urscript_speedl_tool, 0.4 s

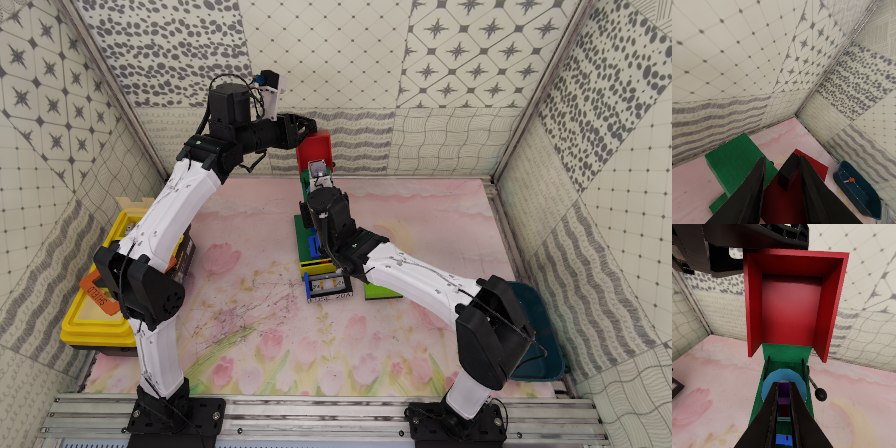R -42 582 538, -21 24 95, 97 -5 23, 13. L -70 475 634, 71 26 65, 70 -39 -61, 35. Camera 883, 0 80 60, 100 0 0

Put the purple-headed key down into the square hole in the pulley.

speedl(in_tool([-0.007, 0.000, 0.002, 0.00, -0.02, -0.01]), a=5) # right
rq_move(255) # right
speedl(in_tool([0.000, 0.000, 0.000, 0.00, 0.00, 0.00]), a=5) # left
rq_move(160) # left
